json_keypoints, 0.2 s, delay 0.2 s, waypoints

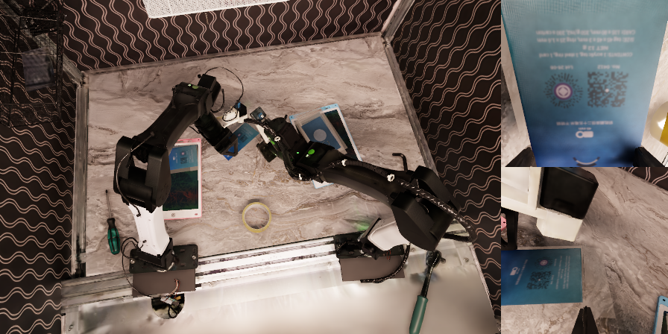R 333 -14 122, 65 37 -66, 58 -81 11, 0. L 318 97 77, -24 -38 -90, -73 -53 42, 75. Camera -25 36 918, 31 -1 -95, -7 -100 -2
{"right": {"points": [254.5, -58.3, 200.6, 327.3, -5.5, 120.5, 338.8, -21.6, 122.8]}, "left": {"points": [346.5, 141.7, 184.2, 282.7, 71.3, 96.8, 352.5, 122.0, 56.8]}}

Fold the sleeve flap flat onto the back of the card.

{"right": {"points": [278.7, -57.1, 197.6, 352.9, 5.6, 126.5, 365.3, -10.0, 128.5]}, "left": {"points": [346.4, 141.6, 184.0, 287.6, 74.9, 93.7, 347.5, 118.7, 59.3]}}
